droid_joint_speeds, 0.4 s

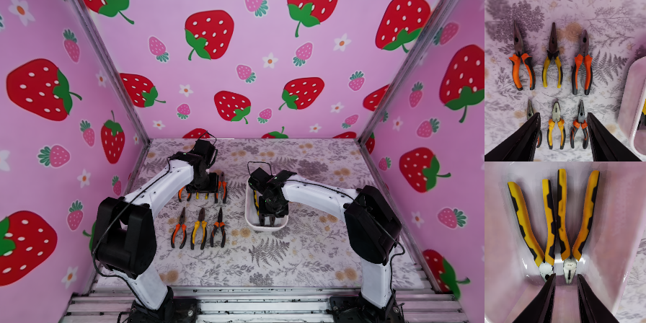R joints 44 117 86 -56 8 46, 309 -48 53, 16 -4 -99, -7 -100 3, 34. L joints -17 102 80 -52 -5 -16, 376 204 120, 26 0 -97, -1 -100 0, 65. Camera -49 63 797, 64 0 -77, -1 -100 -1

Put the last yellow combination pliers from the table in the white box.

[-0.13, -0.04, 0.24, -0.32, 0.03, 0.50, 0.47, 0.00, 0.00, 0.00, 0.00, 0.00, 0.00, 0.29]
